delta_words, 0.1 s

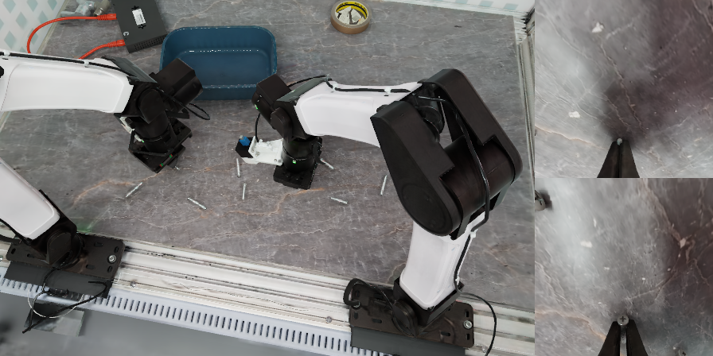R 50 715 326, 1 100 0, 30 0 96, 4. L -199 715 364, 0 100 0, 63 0 77, 3. Camera 728, -1 91 42, 100 1 0

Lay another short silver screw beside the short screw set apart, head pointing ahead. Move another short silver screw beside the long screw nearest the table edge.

R right 2 up 26 near 3 tipnear 1 tipright 1 close 4 L left 1 up 28 near 3 tipnear 1 close 3
